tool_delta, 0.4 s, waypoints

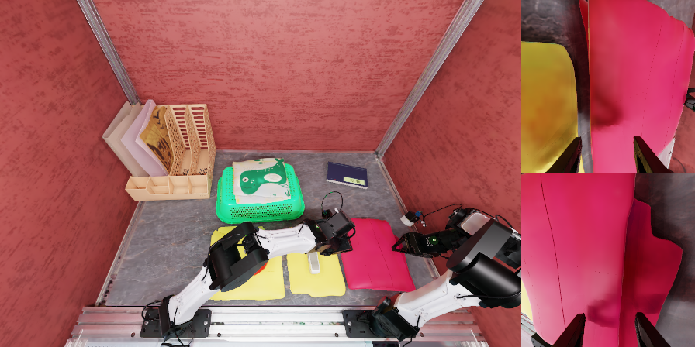R 503 743 266, -43 90 13, 90 43 0, 42. L 299 747 277, 62 77 13, 78 -63 -2, 46. Camera 797, 1 77 63, 100 -1 0

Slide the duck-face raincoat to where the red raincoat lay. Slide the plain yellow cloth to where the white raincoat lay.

R499500500500500500501 L495500500501498500501
